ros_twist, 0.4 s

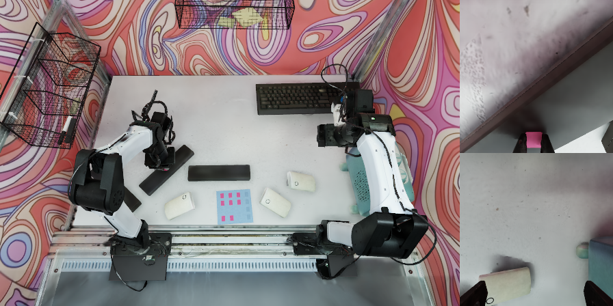R 293 -321 208, 40 0 -92, 0 -100 0, 80. L 270 248 44, -2 0 -100, 9 -100 -1, 11. Camera -142 -2 945, 46 1 -89, 0 -100 -1

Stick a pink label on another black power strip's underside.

right_twist: {linear: {x: 0.000, y: 0.000, z: 0.000}, angular: {x: 0.00, y: 0.00, z: 0.00}}
right_gripper: {position: 0.080}
left_twist: {linear: {x: 0.001, y: 0.001, z: 0.000}, angular: {x: 0.00, y: 0.00, z: 0.00}}
left_gripper: {position: 0.000}
